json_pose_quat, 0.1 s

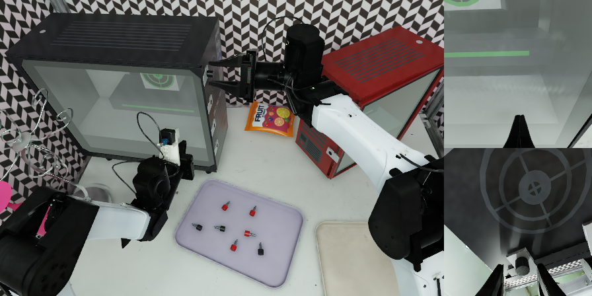R 493 67 364, 13 99 0, -45 6 -89, 35. L 470 169 151, 98 -16 -12, -16 -99 0, 0. Camera 2 -2 725, 62 9 -78, 5 -100 -8
{"right": {"position": [0.493, 0.067, 0.364], "rotation": [0.697, -0.674, 0.212, 0.120], "gripper": 0.035}, "left": {"position": [0.470, 0.169, 0.151], "rotation": [0.053, 0.747, -0.060, 0.660], "gripper": 0.000}}

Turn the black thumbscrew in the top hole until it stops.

{"right": {"position": [0.498, 0.066, 0.362], "rotation": [0.710, -0.697, 0.106, 0.003], "gripper": 0.048}, "left": {"position": [0.472, 0.169, 0.152], "rotation": [0.052, 0.747, -0.059, 0.661]}}
